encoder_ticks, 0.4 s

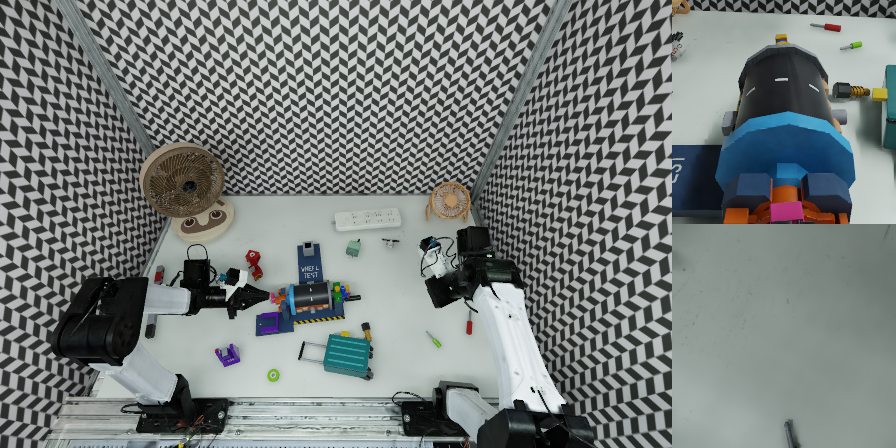R joints -6 64 59 -63 -13 -28, 248 -288 185, 37 18 -91, 43 -90 0, 0. L joints 0 97 30 11 78 55, 266 141 110, 12 -98 -16, -99 -12 1, 4. Camera -114 -60 871, 64 1 -77, 1 -100 -1
1985,2774,2723,1330,1903,1732,0,2050,3147,2390,2174,2935,2672,4

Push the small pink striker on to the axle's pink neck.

1985,2774,2724,1330,1899,1732,0,2050,3146,2390,2174,2935,2672,28
